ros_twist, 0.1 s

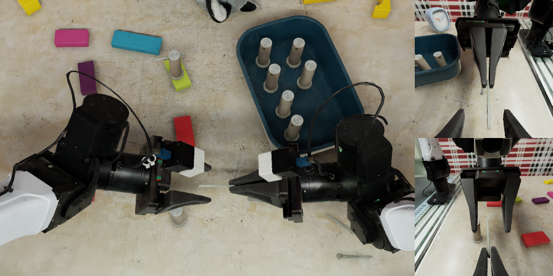R 209 -43 108, 1 98 -20, 100 -1 0, 3. L 214 12 105, -2 -91 -42, -100 2 0, 43. Camera -2 0 853, 36 0 -93, 0 -100 0

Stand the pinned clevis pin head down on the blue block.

right_twist: {linear: {x: 0.000, y: 0.000, z: 0.000}, angular: {x: 0.02, y: -0.03, z: -0.02}}
right_gripper: {position: 0.000}
left_twist: {linear: {x: -0.038, y: 0.034, z: -0.010}, angular: {x: -0.03, y: -0.09, z: -0.04}}
left_gripper: {position: 0.044}
